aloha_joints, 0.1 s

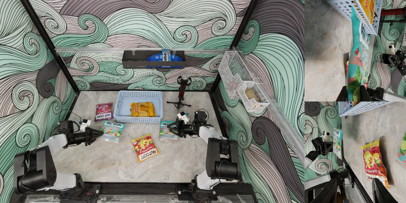R joints -5 91 46 -19 -67 23, 310 -176 143, 24 90 -35, -1 -36 -93, 45. L joints 17 82 36 -25 64 -19, 279 234 125, 41 -82 -41, 15 -38 91, 13. Camera -118 -74 912, 64 1 -77, 1 -100 0
[0.305, 1.429, 0.635, -0.435, 1.123, -0.334, 0.15, -0.090, 1.582, 0.801, -0.335, -1.176, 0.403, 0.50]

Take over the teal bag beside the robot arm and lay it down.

[0.479, 1.571, 0.697, -0.741, 1.184, 0.058, 0.00, -0.201, 1.736, 0.930, -0.722, -1.169, 0.059, 0.50]
